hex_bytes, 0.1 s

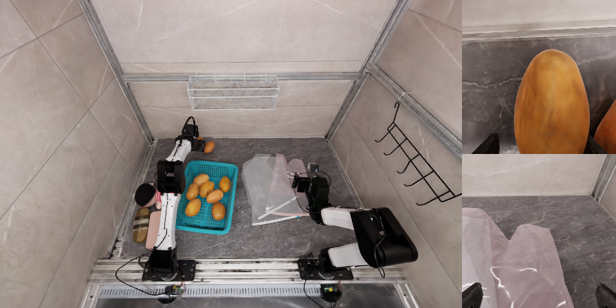R 357 757 504, 13 32 94, 99 -5 -12, 92. L -214 847 777, 3 81 59, 100 0 -5, 66. Camera 879, 0 76 65, 100 1 0

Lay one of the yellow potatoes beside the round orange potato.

8008008008008008000008338007608017F17FF47C
